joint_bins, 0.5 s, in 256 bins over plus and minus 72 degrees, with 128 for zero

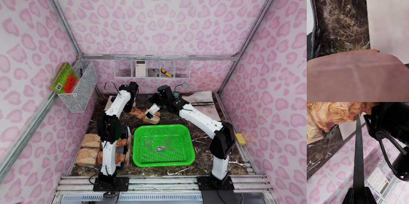R joints 40 110 103 -25 -1 -117, 428 68 263, 63 57 -53, 7 64 76, 15. L joints -14 125 121 -78 -20 -94, 456 249 142, 21 30 -93, 97 -16 16, 53. Camera -119 52 889, 65 0 -76, -1 -100 -1

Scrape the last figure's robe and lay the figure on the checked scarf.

123 119 114 128 128 128 0 128 128 128 128 128 128 37
